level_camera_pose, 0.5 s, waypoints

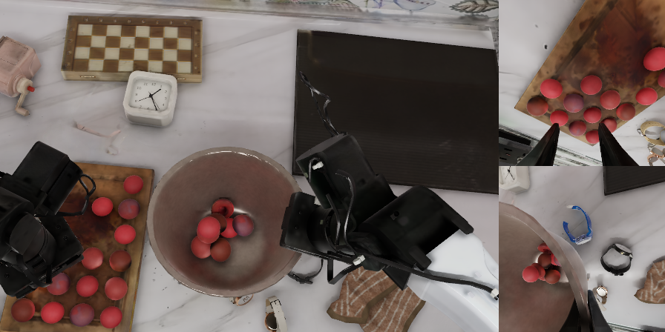R 122 704 241, -27 92 30, 94 32 -15, 8. L -208 779 202, 2 100 3, 80 -3 60, 46. Camera 863, 8 90 42, 100 -8 0
R531676310473592530594532485008 L448695301502600503580497560046

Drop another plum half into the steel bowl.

R531676310473592530594532485000 L447698299500600499580501561046
